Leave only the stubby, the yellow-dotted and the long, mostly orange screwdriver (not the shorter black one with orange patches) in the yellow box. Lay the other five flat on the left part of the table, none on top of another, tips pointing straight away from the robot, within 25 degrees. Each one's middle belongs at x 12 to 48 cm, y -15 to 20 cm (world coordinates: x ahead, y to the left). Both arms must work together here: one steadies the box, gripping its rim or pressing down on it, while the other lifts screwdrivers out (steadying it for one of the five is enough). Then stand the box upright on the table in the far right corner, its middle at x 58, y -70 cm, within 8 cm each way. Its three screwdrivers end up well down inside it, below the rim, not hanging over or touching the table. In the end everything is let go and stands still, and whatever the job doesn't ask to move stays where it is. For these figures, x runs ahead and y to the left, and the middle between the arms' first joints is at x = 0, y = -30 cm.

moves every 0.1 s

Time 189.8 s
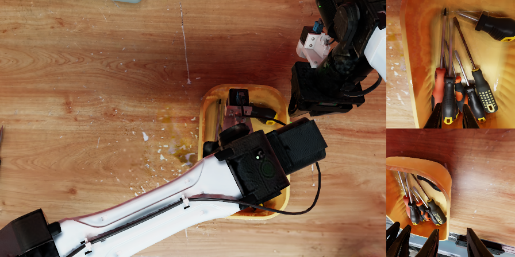C581 R549665284484595472599517503032 L518674265498599516600502497023

R492526490500503500500 L494531497
R488529492501504500500 L498526499
R486529496503503501500 L506517502502501496500
R486528499504503501500 L507516503502501496500
R488522502504502502495 L504516502501501497500
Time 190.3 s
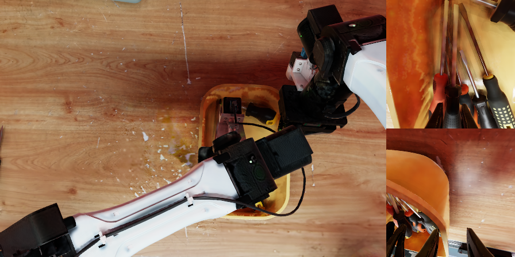C581 R547677278486594469599515500031 L517682264498599516600502497022

R490517504504502503495 L501518501
R492509505504501503494 L500515501
R493505504503501503500 L501513500
R493501504502501502493 L500511499
R493500503501501502495 L499511499
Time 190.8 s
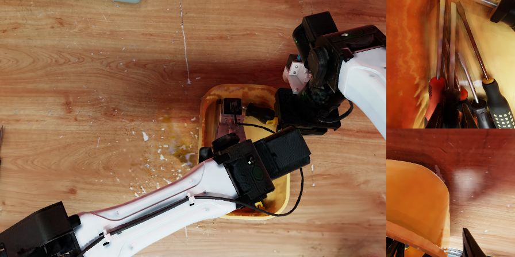C581 R546681279486595472599515499022 L517684265499599517600501497022

R494499502501501502492 L499510499
R494499501501500502494 L499510499
R495499501500500502482 L499510499
R497500501500500501485 L499510499
L498509498499501501479
